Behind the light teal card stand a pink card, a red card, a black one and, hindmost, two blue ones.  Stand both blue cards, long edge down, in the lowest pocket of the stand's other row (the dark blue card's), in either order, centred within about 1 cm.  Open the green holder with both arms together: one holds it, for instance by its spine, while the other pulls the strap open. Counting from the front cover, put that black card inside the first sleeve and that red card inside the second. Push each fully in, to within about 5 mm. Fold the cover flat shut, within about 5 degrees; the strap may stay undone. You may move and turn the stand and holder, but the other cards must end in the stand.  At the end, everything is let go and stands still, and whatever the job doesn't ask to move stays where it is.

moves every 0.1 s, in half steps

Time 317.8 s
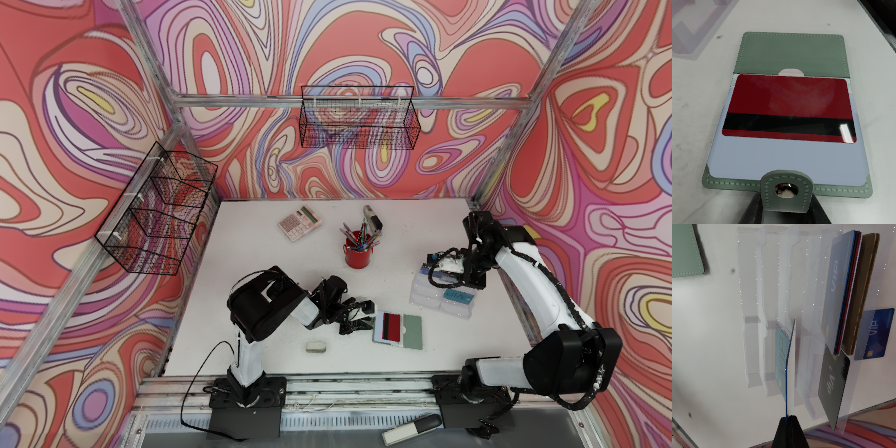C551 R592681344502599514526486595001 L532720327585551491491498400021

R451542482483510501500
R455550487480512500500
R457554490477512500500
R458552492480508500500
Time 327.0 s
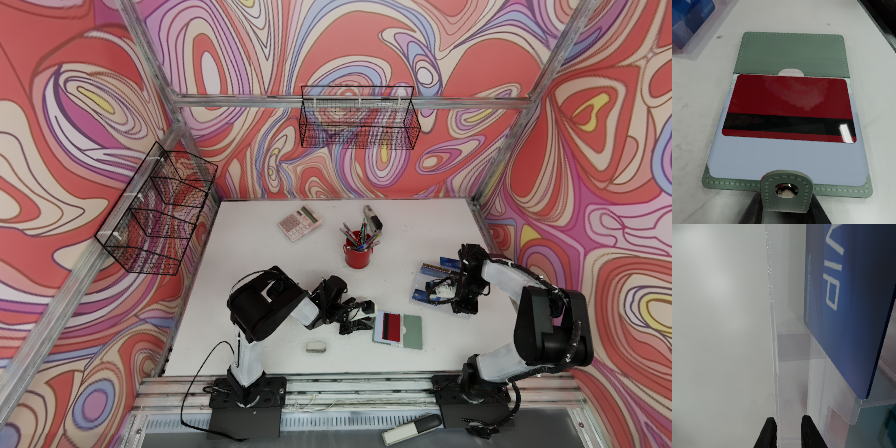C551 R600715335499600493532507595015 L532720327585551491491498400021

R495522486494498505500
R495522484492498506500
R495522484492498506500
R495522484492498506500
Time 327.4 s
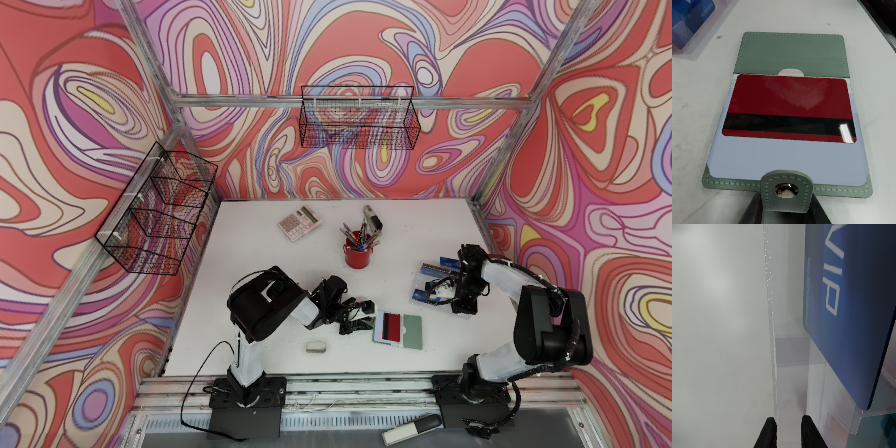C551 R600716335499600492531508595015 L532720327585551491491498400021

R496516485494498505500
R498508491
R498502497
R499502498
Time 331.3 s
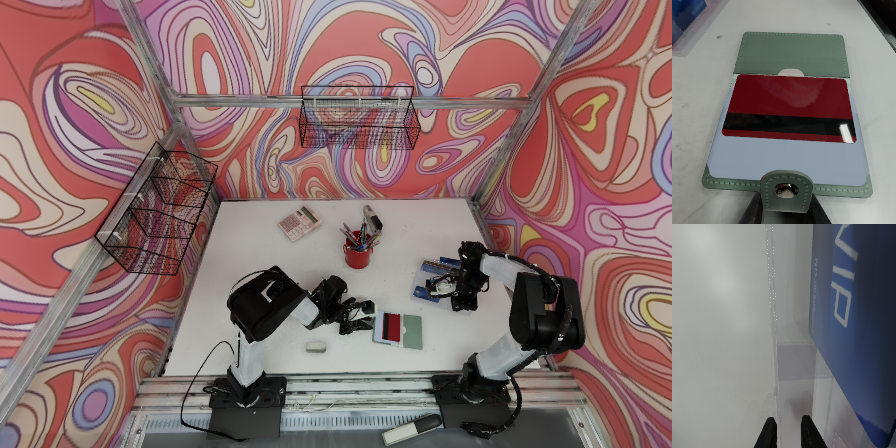C551 R601718338497599488531512594015 L532720327585551491491498400021

R499500508
R498500507
R498500504
hold
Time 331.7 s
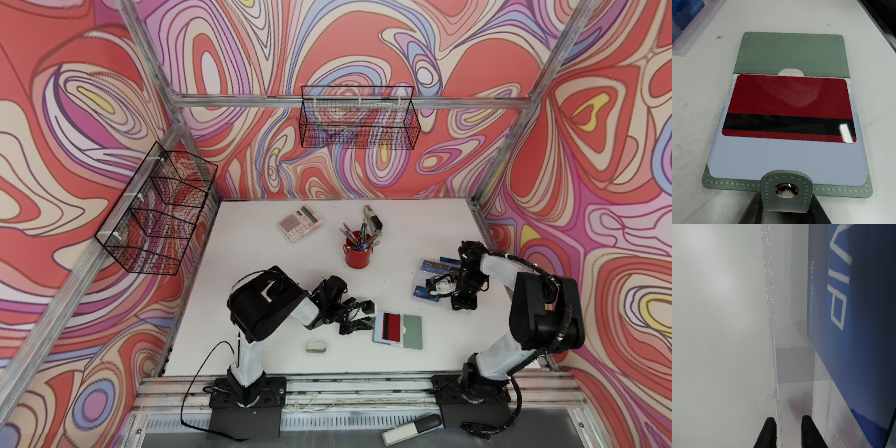C551 R601718339497599489531511594015 L532720327585551491491498400021

R500482503
R501462504
R501440504503500500500
R502426499
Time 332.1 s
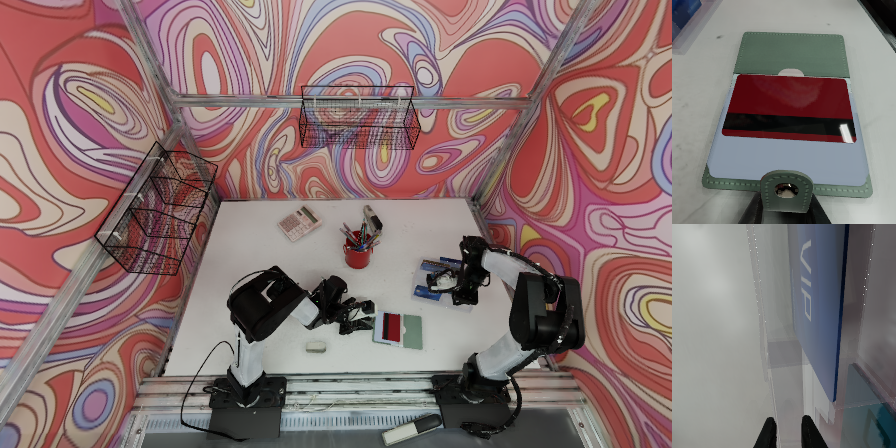C551 R601713342498600492531509595015 L532720327585551491491498400021

R501404492509498498500
R500386490514498495500
R501388489515506493500
R505398491512512493500
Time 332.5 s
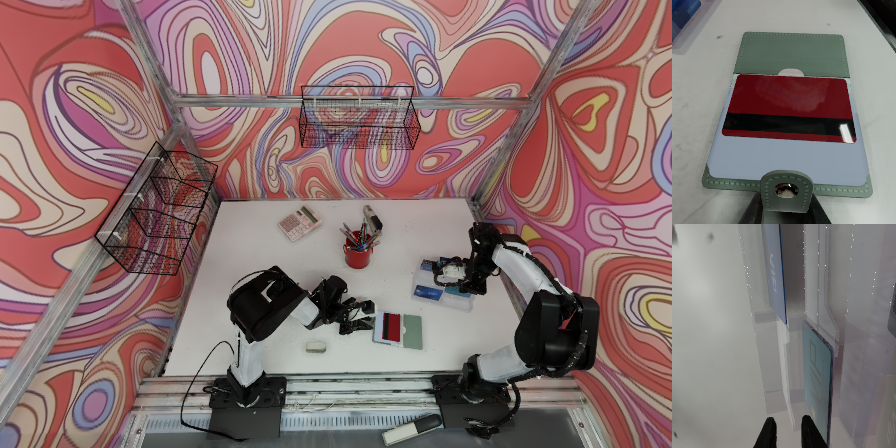C551 R602697346500600503531497595015 L532720327585551491491498400021

R509426498506528495500
R511444504503540498500
R513454513502550499500
R515462519503556500500
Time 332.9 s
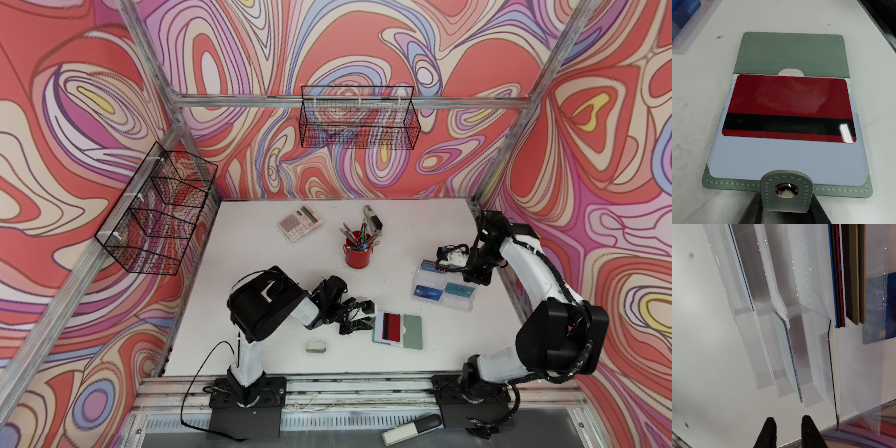C551 R603687350501600509545491589015 L532720327585551491491498400021

R516472528501558502540
R519478531501560502540
R523484543500562503540
R524488550500562503535
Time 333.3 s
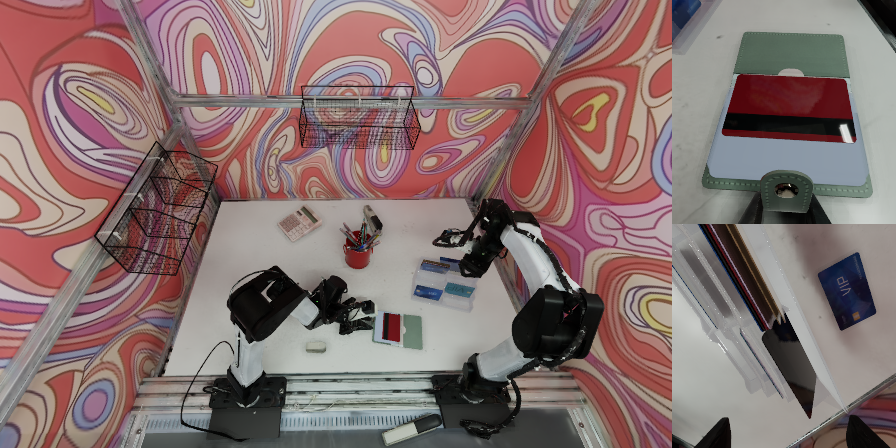C551 R605684357502599511566490574072 L532720327585551491491498400021

R526494556500564503526
R526496556500562503509
R527498555501562504500
R526500553501562504500
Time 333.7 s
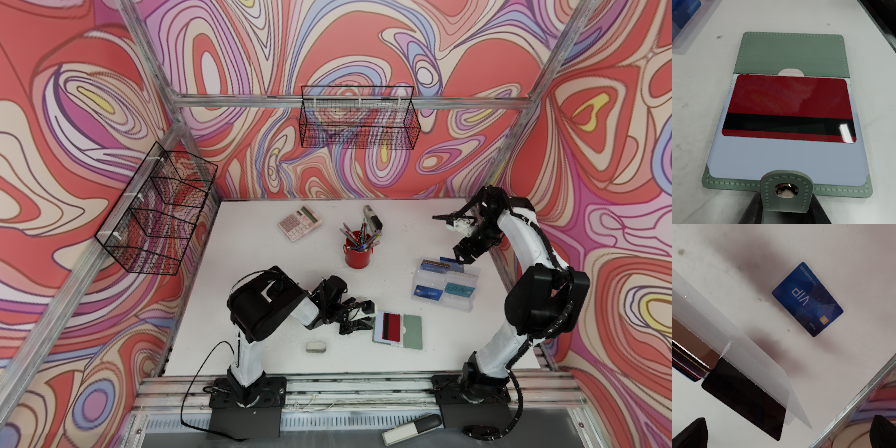C551 R609684369503599511584491553089 L532720327585551491491498400021

R525510552496562505500
R521518550495562506500
R520528548492562506500
R519532544491562507500
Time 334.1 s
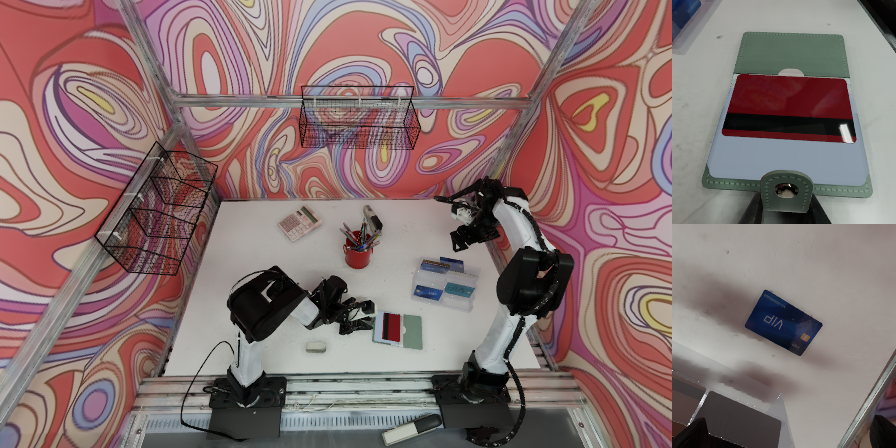C551 R611687378503600509594494532089 L532720327585551491491498400021

R517538538488562507500
R515544532488562507500
R509552515482556506500
R505552504482550506500
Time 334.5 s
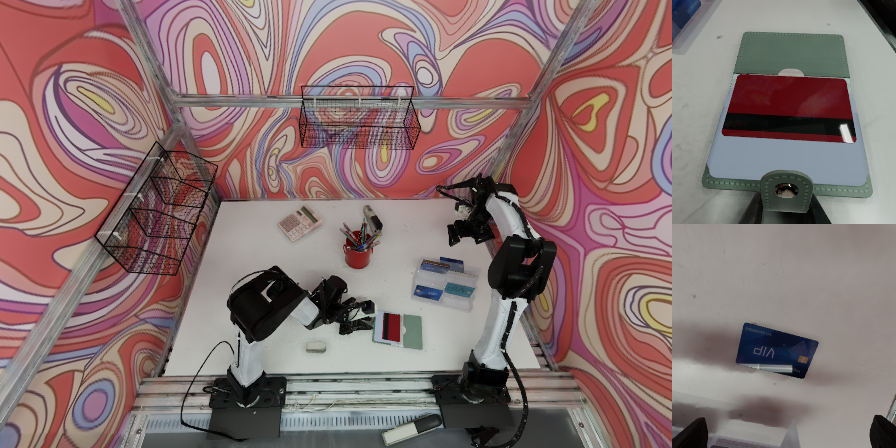C551 R613696386502600501600498504089 L532720327585551491491498400021

R504546495482542506500
R503526490488530504500
R502518493490526503500
R501516494491522502500
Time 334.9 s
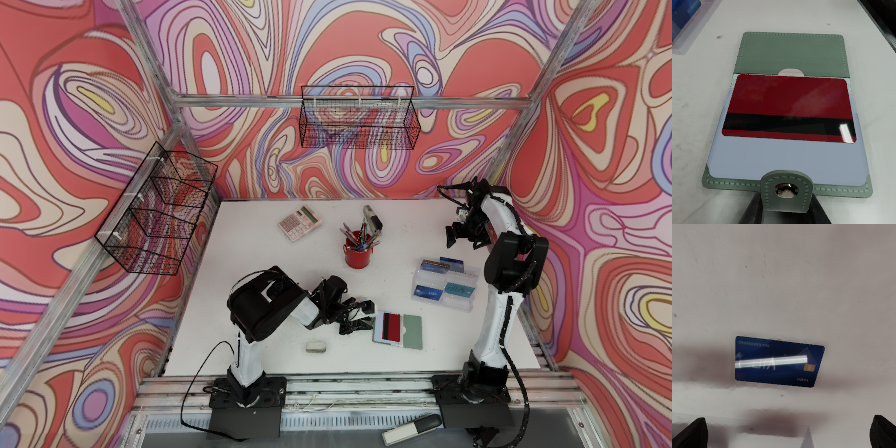C551 R614701387501600496600499491089 L532720327585551491491498400021

R501518494491522502500
R501522492490520503500
R500520490490518503500
R501518492491518505500
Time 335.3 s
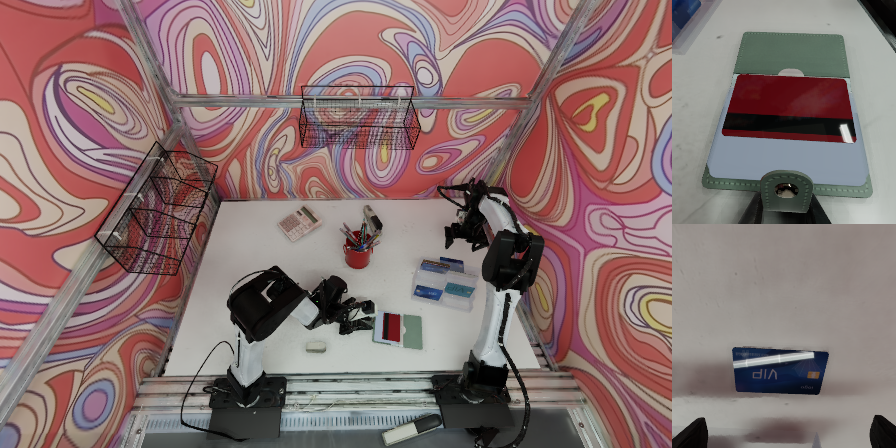C551 R614705387500600493599499485089 L532720327585551491491498400021

R501516492491518505500
R501514492492516503500
R501508492492512503500
R500502490494510502500
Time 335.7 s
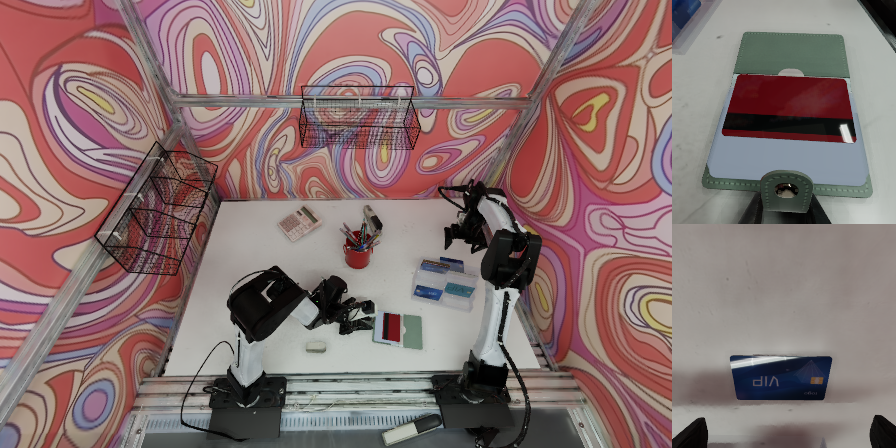C551 R614707388499600491598499480089 L532720327585551491491498400021

R500500490494508502500
R500500487496506501500
R501500489496506501500
R500500490496504501500
